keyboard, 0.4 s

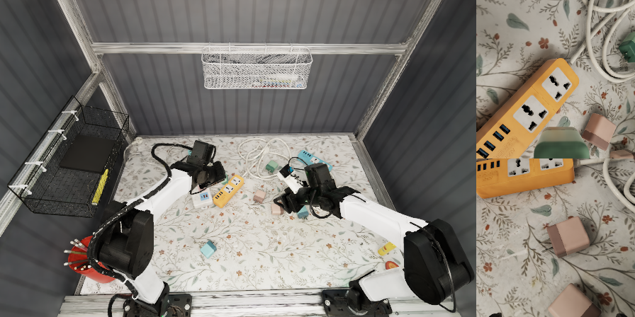R 161 746 439, -58 70 41, 68 14 72, 66. L -66 725 514, 36 78 51, 86 -49 14, 26. Camera 874, 0 77 64, 100 0 0

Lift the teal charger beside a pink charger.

R> d38 f13 s10 k5 e13 l7 L> a34 f14 w29 q5 j15 x25
